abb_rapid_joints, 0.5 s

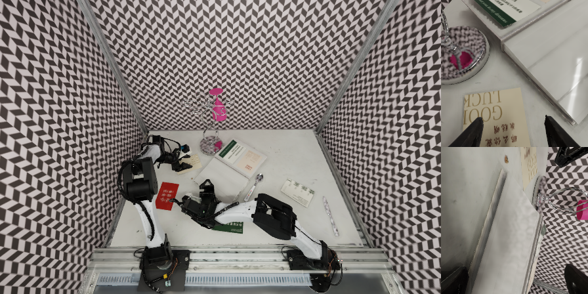R joints 72 133 90 -13 61 -38, 291 134 54, 91 -1 -42, 42 2 91, 92. L joints 10 123 89 -47 52 83, 445 246 73, 23 -76 -61, -97 -24 -6, 64. Camera -108 61 881, 63 1 -78, 0 -100 -1
T_ROB_R: MoveAbsJ [72.4,132.6,89.8,-13.3,61.1,-38.5], vmax, fine, tool0;
T_ROB_R: g_MoveTo 92.1;
T_ROB_L: MoveAbsJ [9.6,122.6,89.1,-46.9,52.2,83.1], vmax, fine, tool0;
T_ROB_L: g_MoveTo 63.6;

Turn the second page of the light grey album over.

T_ROB_R: MoveAbsJ [72.4,132.9,91.1,-14.6,61.4,-38.1], vmax, fine, tool0;
T_ROB_R: g_MoveTo 92.6;
T_ROB_L: g_MoveTo 65.0;
